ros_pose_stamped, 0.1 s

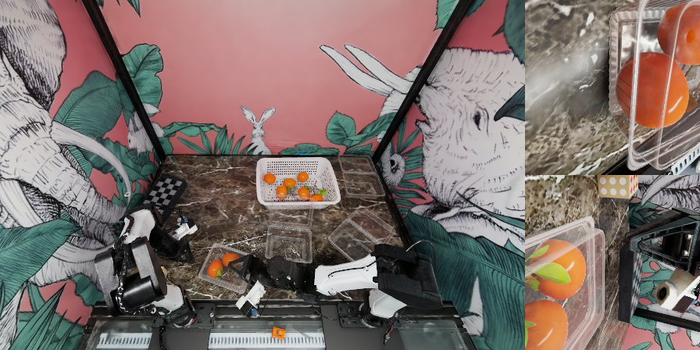R 109 128 129, 27 89 -37, 11 35 93, 80. L 153 303 95, -16 -51 -84, -23 -81 54, 16. Camera -122 61 882, 64 -1 -77, 0 -100 1
right_pose: {position: {x: 0.1085, y: 0.1284, z: 0.1289}, orientation: {x: 0.120, y: 0.818, z: 0.557, w: 0.081}}
right_gripper: {position: 0.0800}
left_pose: {position: {x: 0.1534, y: 0.3026, z: 0.0955}, orientation: {x: 0.950, y: -0.137, z: -0.046, w: 0.276}}
left_gripper: {position: 0.0157}

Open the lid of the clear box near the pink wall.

right_pose: {position: {x: 0.1083, y: 0.1295, z: 0.1217}, orientation: {x: 0.116, y: 0.810, z: 0.568, w: 0.081}}
right_gripper: {position: 0.0803}
left_gripper: {position: 0.0156}
